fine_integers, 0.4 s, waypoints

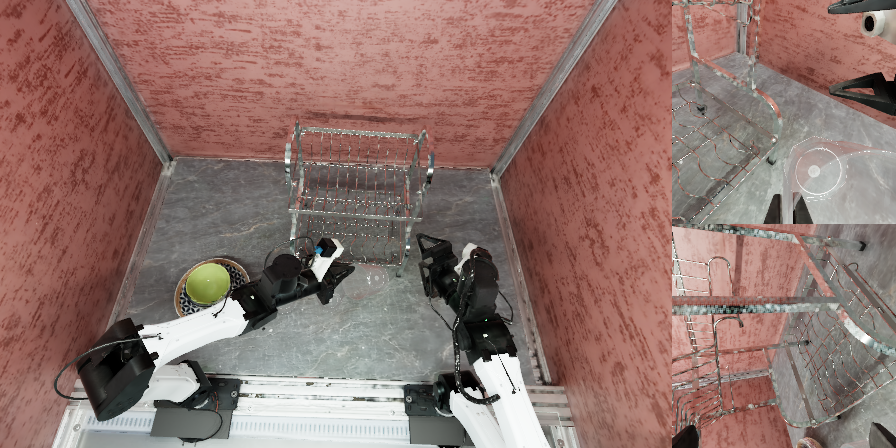R 287 -222 251, 86 36 -37, -29 -24 -92, 93. L 254 -51 221, 45 -85 -26, -83 -51 22, 6. Camera -81 -11 991, 51 -1 -86, 3 -100 3
28728,-22157,25058,-17609,10360,-8303,9260,25390,-5054,22113,18497,-8467,12363,563

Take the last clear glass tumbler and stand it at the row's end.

28432,-30558,22973,-22208,7578,-13809,9300,23196,-6516,18226,25007,-6653,8879,0
